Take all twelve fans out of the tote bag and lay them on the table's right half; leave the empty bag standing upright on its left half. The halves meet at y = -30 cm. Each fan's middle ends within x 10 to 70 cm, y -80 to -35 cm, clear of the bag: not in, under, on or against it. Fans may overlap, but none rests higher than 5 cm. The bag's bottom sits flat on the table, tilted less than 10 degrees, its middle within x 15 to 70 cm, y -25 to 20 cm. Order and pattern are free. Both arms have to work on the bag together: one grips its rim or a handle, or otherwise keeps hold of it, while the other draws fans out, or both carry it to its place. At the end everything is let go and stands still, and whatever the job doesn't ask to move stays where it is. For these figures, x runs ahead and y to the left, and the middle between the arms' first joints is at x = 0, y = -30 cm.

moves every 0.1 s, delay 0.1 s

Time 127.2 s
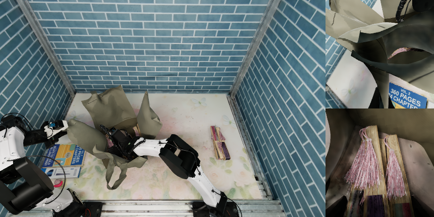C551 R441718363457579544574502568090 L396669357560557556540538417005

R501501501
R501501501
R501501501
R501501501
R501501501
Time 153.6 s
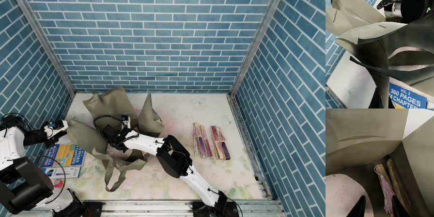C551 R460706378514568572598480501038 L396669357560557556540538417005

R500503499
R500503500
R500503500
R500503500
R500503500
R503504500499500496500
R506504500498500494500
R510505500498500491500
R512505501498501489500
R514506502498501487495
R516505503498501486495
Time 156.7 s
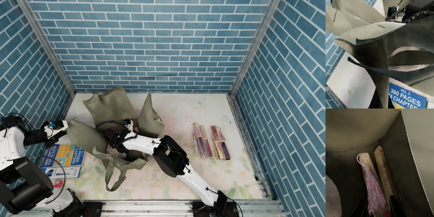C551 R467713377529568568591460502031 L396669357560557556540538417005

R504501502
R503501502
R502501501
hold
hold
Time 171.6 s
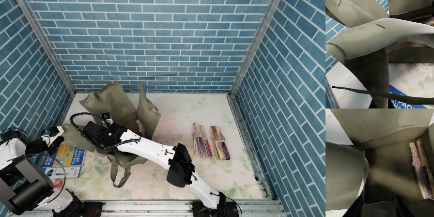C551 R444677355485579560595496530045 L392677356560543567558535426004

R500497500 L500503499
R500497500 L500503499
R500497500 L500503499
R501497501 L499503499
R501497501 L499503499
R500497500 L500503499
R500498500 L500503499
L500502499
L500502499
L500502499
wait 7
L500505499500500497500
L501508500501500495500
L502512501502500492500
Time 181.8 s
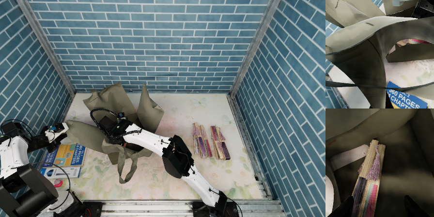C551 R452699368494587549599500513071 L395673356554554564552538424003

R511491509505502501500 L510501504498506499500
R510482511507502503500 L509501504498506499500
R510478512508502504500 L510501504497506499500
R511478512508503503500 L509500504497506499500
R511480513508503502500 L509500504497506499500
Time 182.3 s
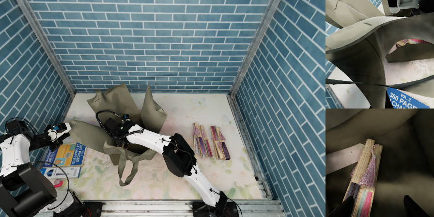C551 R457704370497587549599498510071 L398673358558553561546540421003

R511482512508502502500 L509500504497505499500
R509483509507501501500 L506501503497504499500
R508482508507501501500 L506500503497504499500
R506481509507501502500 L505500503497504499500
R508482509507501501500 L506501503497504499500
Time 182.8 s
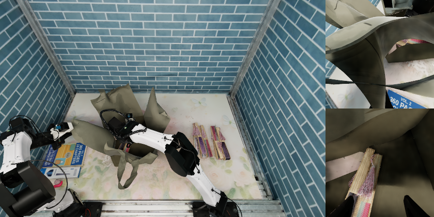C551 R461704372498585552600498507071 L400673358562553558542540418003

R507482508506501501500 L505501502497503499500
R507481509507501501500 L506501502497503499500
R507482508507501501500 L507501503497504499500
R506482506506501501500 L506500503496504499500
R504481506506500501500 L503501502496503499500
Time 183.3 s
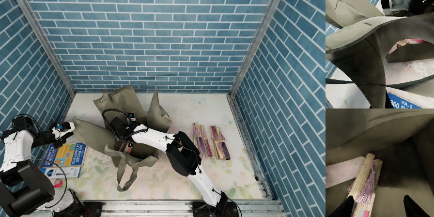C551 R463705374499584554600497506071 L402673359564553555539540417003

R502480505505500501500 L501501501496501499500
R502481504505500501500 L501501500497501499500
R502481504505500501500 L501501500497501499500
R502481504505500501500 L501501500497501499500
R502483503504500501500 L501501500497500499500
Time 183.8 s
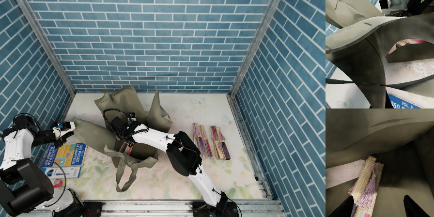C551 R463703374499583555600497505071 L403673359565553554538539416003

R501489502
R501497501
R501503500
R500504500
R500504500
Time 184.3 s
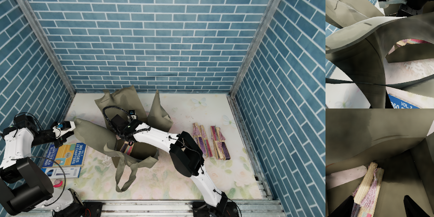C551 R464699375498581558600498505071 L403673359566554553537538415003

R500504500
R500504500
R500504500
R500503500
R500504499
R499503499
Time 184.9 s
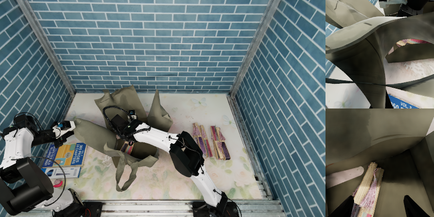C551 R464699375498581558600498505071 L403673360566554553538537415003

R499503499
R496510502500501500500 L500501500499500500508
R493517505500502500500
R487529509501504500500
R485534512501505500500
R485526511502505501500
R488519509502504502505
R490512507503504502505
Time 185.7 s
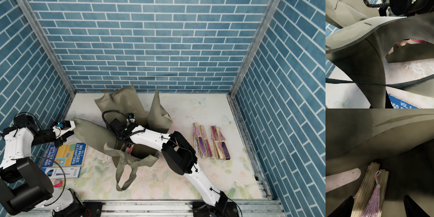C551 R461710378502582557600495503073 L403673360566554553538537415003

R491509507503503503500
R492512505502503502500
R494513504502502501500
R495513503
R496510503
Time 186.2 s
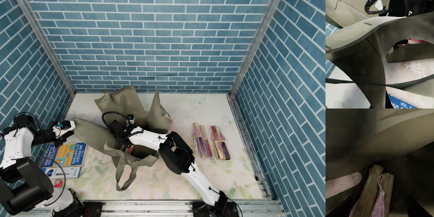C551 R460714379502581558600497501076 L403673360566554553538537415003

R497511502
R498513501
R498516500
R499518500
R500516499
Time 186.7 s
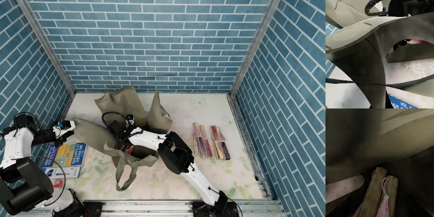C551 R458715380501580560600498501076 L403673360566554553538537415003

R501514499
R501511498
R501510498
R501510498
R501509498
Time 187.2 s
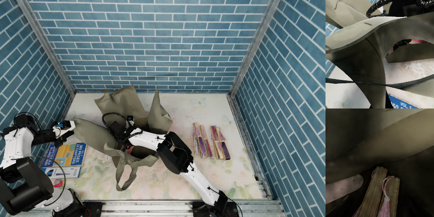C551 R458717380501580560600498501076 L403673360566554553538537415003

R501509499
R501507499
R501506498
R501506497
R501506497
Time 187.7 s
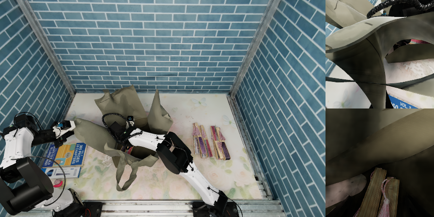C551 R459717381502579561600498499076 L403673360566554553538537415003

R501506497
R501506497
R501506497
R501505497
R501505497
R500505497
R501505497
R500505497
R501505498
R501505498
R501504498
R501504498
R501504498
R501504498
R501504498
R501503499
R500503499
R500503499
R500503499
R500503499
R500503499
R500503499
R500503499
R500503499
R501503499499503500495
R503503499499507500495
R504503499499510500490
R504503499498511501490
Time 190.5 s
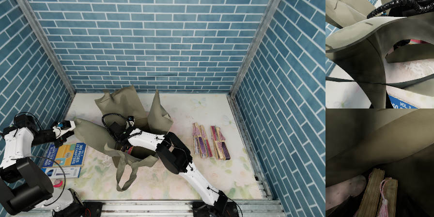C551 R459718381505579561600497496070 L403673359566554553538537415003

R505502498498511501490
R504502497498511501490
R504502496498511502490
R504502495498511501490
R502502495499508501490
